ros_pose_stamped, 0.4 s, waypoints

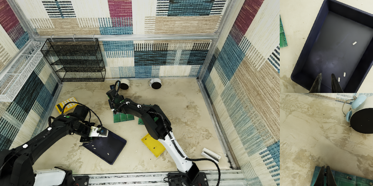R 498 100 53, 71 27 -65, 35 -94 0, 4. L 216 174 86, 7 -41 -91, -98 12 -13, 17. Camera -127 -61 884, 63 -1 -77, -3 -100 -1
right_pose: {position: {x: 0.4982, y: 0.0996, z: 0.0531}, orientation: {x: -0.893, y: -0.159, z: -0.414, w: 0.075}}
right_gripper: {position: 0.0038}
left_pose: {position: {x: 0.2157, y: 0.1737, z: 0.0860}, orientation: {x: 0.639, y: -0.738, z: 0.184, w: 0.112}}
left_gripper: {position: 0.0170}

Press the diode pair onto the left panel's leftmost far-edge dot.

right_pose: {position: {x: 0.4969, y: 0.0991, z: 0.0506}, orientation: {x: -0.894, y: -0.160, z: -0.412, w: 0.075}}
right_gripper: {position: 0.0000}
left_pose: {position: {x: 0.2148, y: 0.1741, z: 0.0857}, orientation: {x: 0.640, y: -0.738, z: 0.182, w: 0.113}}
left_gripper: {position: 0.0160}
